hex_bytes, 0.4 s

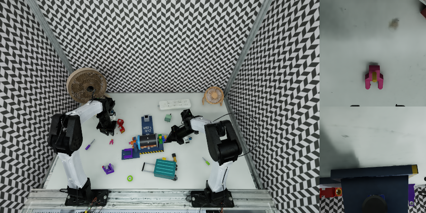R 41 814 410, -74 67 -9, 9 -3 -100, 0. L -312 804 446, -1 99 -17, 100 0 -7, 28. Camera 871, -1 77 64, 100 1 0

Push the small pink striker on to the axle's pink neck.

802807802800800800FFF8157FA9377F3805811B29
